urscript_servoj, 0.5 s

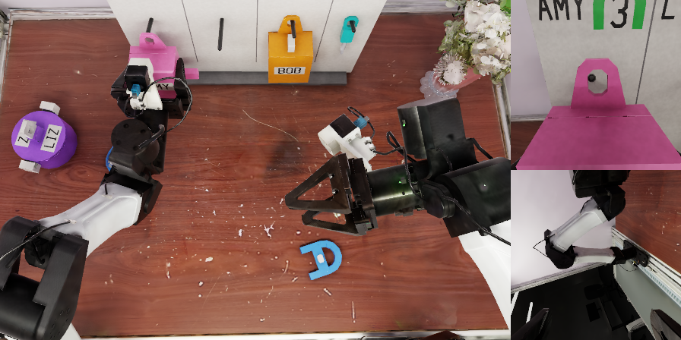R joints 18 85 83 -64 -71 35, 242 -69 313, -13 95 -30, -14 -31 -94, 90. L joints -20 114 55 59 -17 0, 526 167 175, 100 -4 -1, -4 -100 0, 80. Camera 159 2 859, 24 -1 -97, -2 -100 1
servoj([0.3164, 1.4790, 1.4418, -1.1128, -1.2362, 0.6143]) # right
rq_move(17) # right
servoj([-0.3483, 1.9953, 0.9611, 1.0385, -0.3048, 0.0062]) # left
rq_move(43) # left

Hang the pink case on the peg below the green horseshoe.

rq_move(15) # right
servoj([-0.3399, 2.0014, 0.9925, 1.0125, -0.2974, 0.0088]) # left
rq_move(151) # left
